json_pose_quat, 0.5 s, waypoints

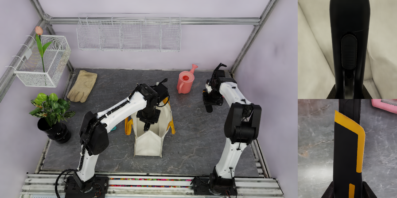R 433 -332 73, 19 0 -98, 1 -100 0, 35. L 276 12 139, 0 -3 -100, -28 -96 2, 27. Camera -106 6 921, 55 1 -83, 2 -100 0
{"right": {"position": [0.433, -0.332, 0.073], "rotation": [0.001, -0.996, -0.005, -0.093], "gripper": 0.035}, "left": {"position": [0.276, 0.012, 0.139], "rotation": [0.012, 0.990, -0.141, 0.004], "gripper": 0.027}}

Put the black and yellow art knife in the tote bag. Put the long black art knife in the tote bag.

{"right": {"rotation": [-0.001, -0.995, -0.006, -0.095], "gripper": 0.000}, "left": {"position": [0.279, 0.014, 0.077], "rotation": [0.009, 0.990, -0.137, 0.012], "gripper": 0.000}}
